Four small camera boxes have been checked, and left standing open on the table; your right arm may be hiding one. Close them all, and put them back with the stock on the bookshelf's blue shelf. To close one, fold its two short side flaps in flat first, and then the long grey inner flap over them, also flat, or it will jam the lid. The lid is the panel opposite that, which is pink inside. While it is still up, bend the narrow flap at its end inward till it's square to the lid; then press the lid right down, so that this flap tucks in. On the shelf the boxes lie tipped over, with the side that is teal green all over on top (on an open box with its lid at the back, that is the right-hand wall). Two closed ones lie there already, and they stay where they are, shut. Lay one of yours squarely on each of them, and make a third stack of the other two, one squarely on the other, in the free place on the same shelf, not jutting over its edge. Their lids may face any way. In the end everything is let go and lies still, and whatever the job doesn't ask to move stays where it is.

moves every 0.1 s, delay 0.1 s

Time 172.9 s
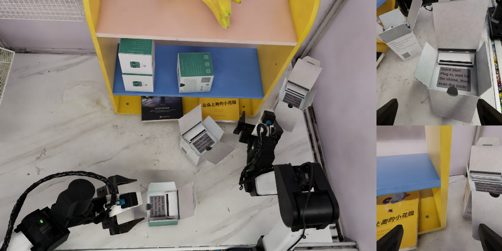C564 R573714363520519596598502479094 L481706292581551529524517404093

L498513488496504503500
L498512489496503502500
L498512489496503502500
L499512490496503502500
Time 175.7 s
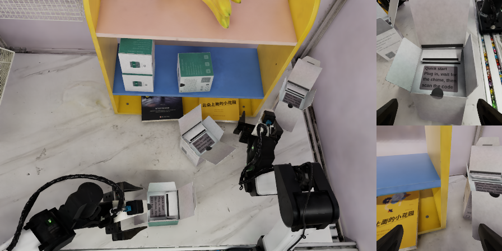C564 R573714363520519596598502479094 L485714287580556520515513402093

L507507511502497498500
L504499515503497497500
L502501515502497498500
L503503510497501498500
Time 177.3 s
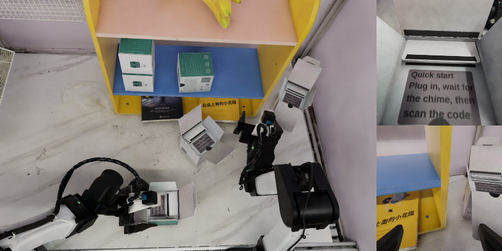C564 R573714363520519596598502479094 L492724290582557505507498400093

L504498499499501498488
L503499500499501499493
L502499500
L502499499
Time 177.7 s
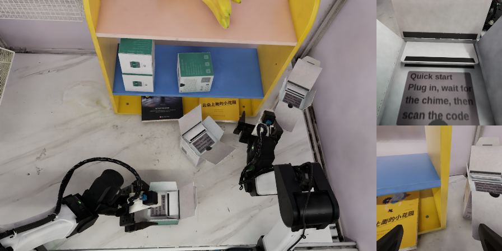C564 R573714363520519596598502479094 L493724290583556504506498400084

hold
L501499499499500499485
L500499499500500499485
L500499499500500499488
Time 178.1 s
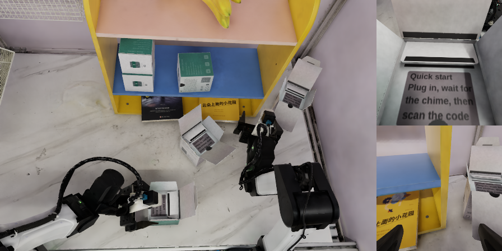C564 R573714363520519596598502479094 L493724290583556504506498400080

L500499499500500499490
L500499499500500499490
L500499499500500499490
L499492500
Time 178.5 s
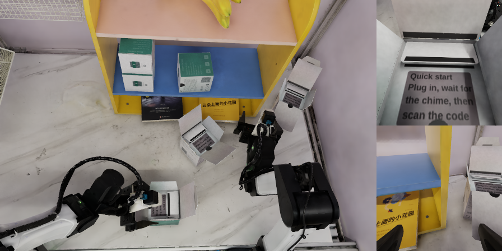C564 R573714363520519596598502479094 L493724290583556504506497400080

L497485500
L495477500
L495470501
L498474503
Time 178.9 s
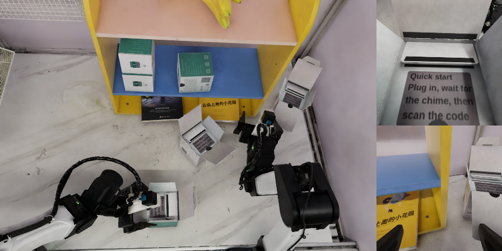C564 R573714363520519596598502479094 L491721288582557502506495400080

L500481505
L499490504
L499492504
L501490506503500499490
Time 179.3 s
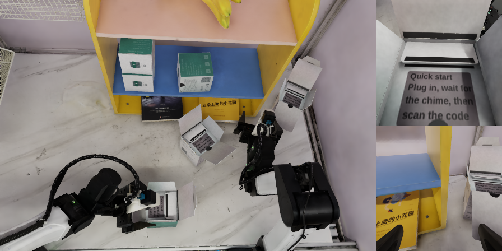C564 R573714363520519596598502479094 L491719288582557501506494400080

L502489506504500498490
L502488506504500498490
L502490505504501498490
L501494503503501499490
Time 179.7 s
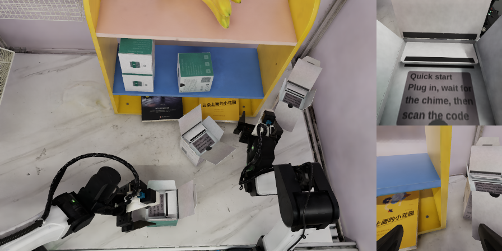C564 R573714363520519596598502479094 L491717289583556503506496400080

hold
hold
hold
hold
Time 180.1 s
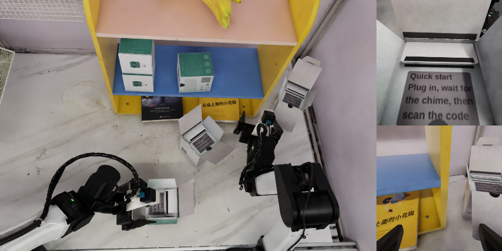C564 R573714363520519596598502479094 L491716290583556503505498400080

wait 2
L499501502500492500490
L498501504500483500490
L497502507500475500490
L495506510499470501490
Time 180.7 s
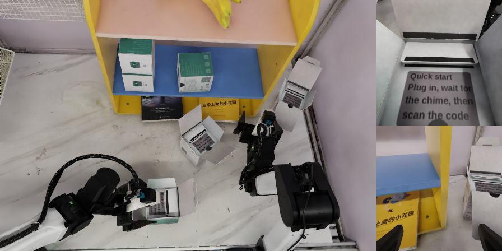C564 R573714363520519596598502479094 L492715289583555509512498401080

L493508517499466501490
L492507521500464501490
L491504523501462500490
L490502524502462499490
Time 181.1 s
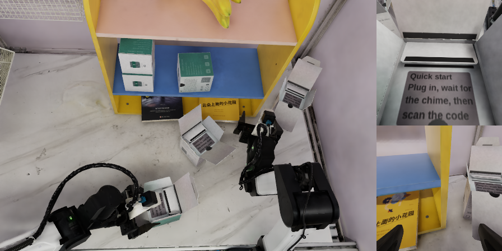C564 R573714363520519596598502479094 L492717289577558528536498407080

L489501525503461499490
L487501526503460498490
L486501526503460499490
L485500527504459499490
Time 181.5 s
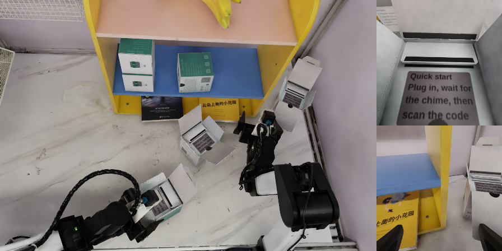C564 R573714363520519596598502479094 L491718290566559547559498419080

L486498527504459499490
L487494527505459498490
L485495526506459498490
L482497524506459499490
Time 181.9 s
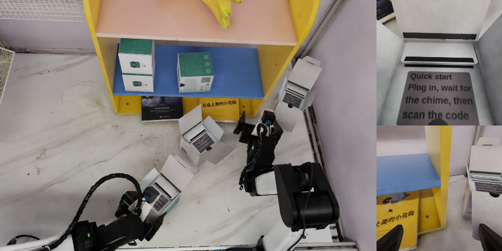C564 R573714363520519596598502479094 L491718294550560563579498439080

L479502522506459501490
L477504522507459502490
L476508519508466502490
L475511516509473503490
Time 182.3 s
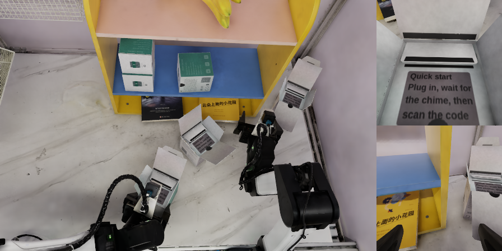C564 R573714363520519596598502479094 L492720297530561573593497465080

L475513513509481504490
L479512511509485504490
L482506510510489504490
L482506509509491505490
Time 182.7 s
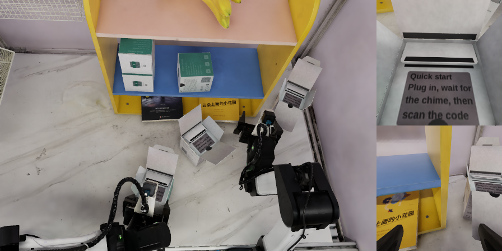C564 R573714363520519596598502479094 L490723298523560577596496474080

L482505508508492506514
L481505508508492506500
L481505507507492506496
L480507506507493508490
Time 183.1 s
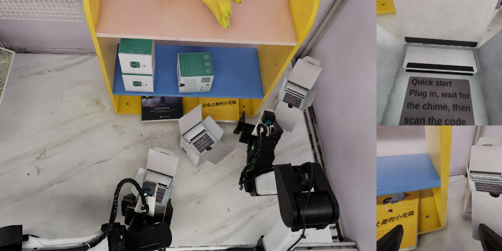C564 R573714363520519596598502479094 L490722299523558578597494476087

L481508505506494508495
L481508505505495508500
L482508503503496508500
L484507502502498507500
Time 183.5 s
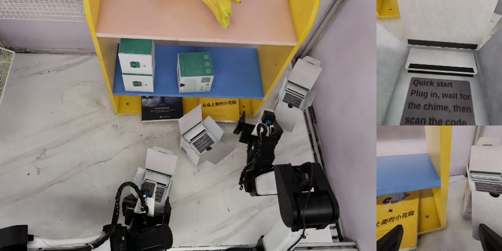C564 R573714363520519596598502479094 L489722299519554582598496480084

L488507500500499507511
L492506500499500505511
L496504500499500504507
hold
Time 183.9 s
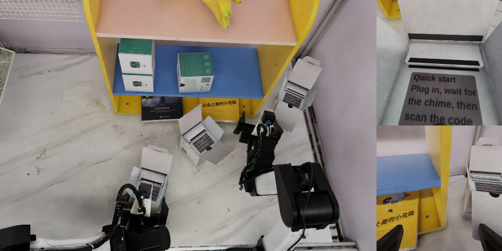C564 R573714363520519596598502479094 L485724299515555582598503481093

L503497501
L504496501
L505496501
L505496501500501497500
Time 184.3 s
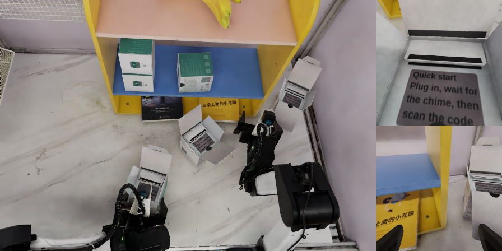C564 R573714363520519596598502479094 L484725299513555582598504481093

L503490492500501497500
L502483483500501497500
L500477475
L499472471501500496500
L496471471501499496500
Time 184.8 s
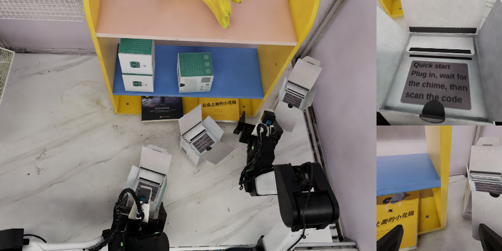C564 R573714363520519596598502479094 L484721293515556581598505479093

L493472471
L494474480499505500492
L494475489497512503492
L496478498496518505487
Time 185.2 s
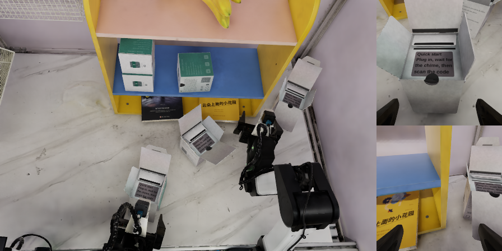C564 R573714363520519596598502479094 L483713286519556581597503475086

L499486500494523508492
L502494500494527511488
L508496499493530511492
L512494497493532509487
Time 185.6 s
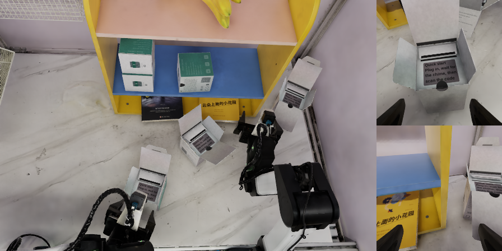C564 R573714363520519596598502479094 L480709289527562573590509458071

L514492496493533507491
L515492495493534507487
L516491494493534506492
L517488494493534505488
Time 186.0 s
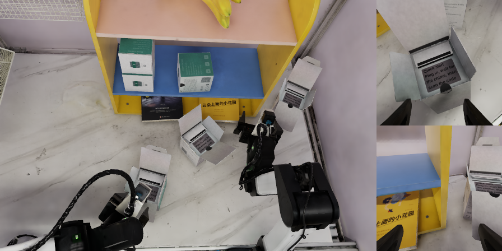C564 R573714363520519596598502479094 L480708292536571561577514438055

L519482494493535504492
L519478495493535502487
L518478495493535502491
L517483495493535503487
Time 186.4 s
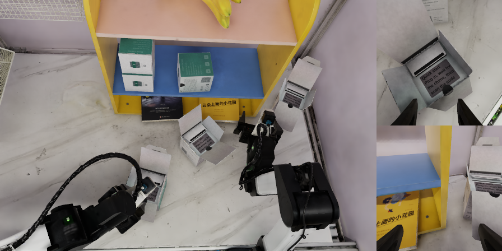C564 R573714363520519596598502479094 L481705295543578545559513420040

L516485494493536504492
L515484495493536503488
L514482495493535503492
L513482497493535502487
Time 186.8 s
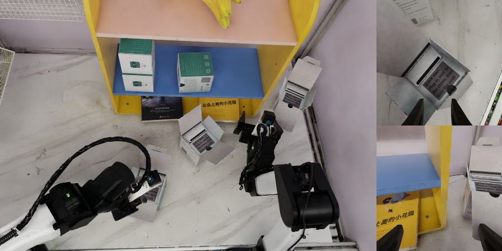C564 R573714363520519596598502479094 L481703298545584529538511408027

L512482497492534502491
L510484498492532502489
L509485496493530501493
L508487494494526500500
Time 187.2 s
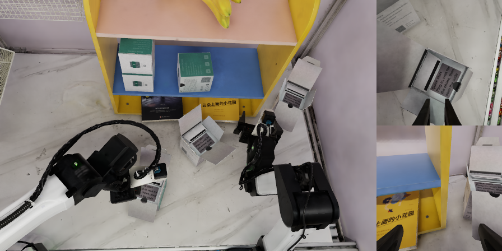C564 R573714363520519596598502479094 L482700302543590511514506401011

L507489491495520498500
L508489492495517497491
L508489494495516497491
L509487498495516497500
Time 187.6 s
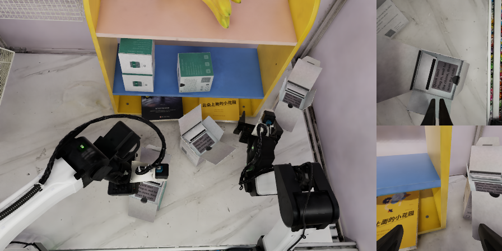C564 R573714363520519596598502479094 L482698303540592501497502400000

L509488499495516497500
L509489497496514497500
L508490493496510496500
L508491491497507495500
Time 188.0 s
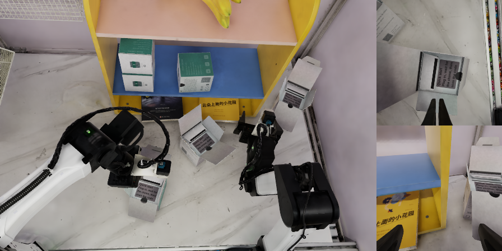C564 R573714363520519596598502479094 L482697305536593494486499401000

L509492492497505494500
L510491494497504493500
L511491494498504493500
L510492496498503494500
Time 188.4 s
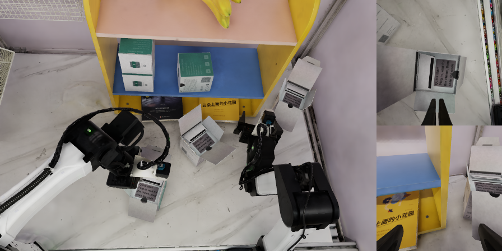C564 R573714363520519596598502479094 L482696304537592491483498402000

L507495497499502496500
L505497498499501497500
L503499498
hold
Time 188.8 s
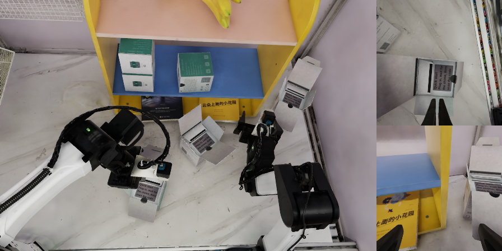C564 R573714363520519596598502479094 L484695303541591489481497402000

hold
hold
hold
L513505498501501503500
L527510496502503505500
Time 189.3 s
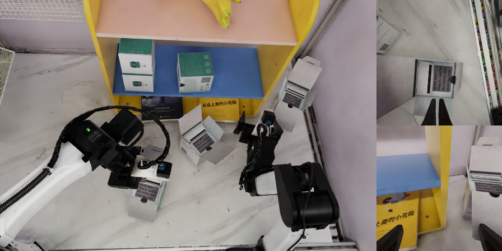C564 R573714363520519596598502479094 L485695303541591489481497402000

L539515494502504508500
L529513498503501507500
L525515501504499507500
L523516501504498507500
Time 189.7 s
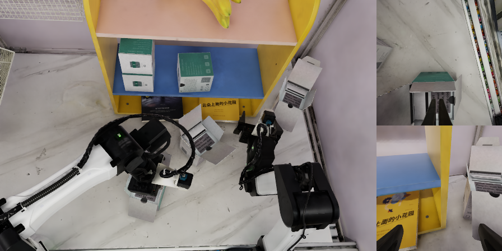C564 R573714363520519596598502479094 L496699299535593485473495404000

L524526502504498506500
L522536501503498504500
L511531503503496503500
L492520508502496502500
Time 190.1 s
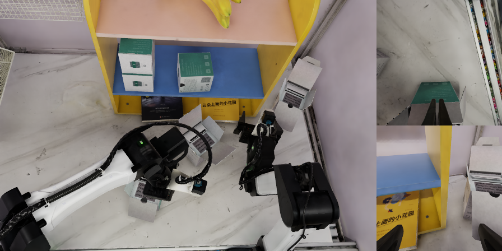C564 R573714363520519596598502479094 L504707298532594486472495404000

L477509512502496500500
L467509513501497498500
L462507513501498495500
L469510508501500492500
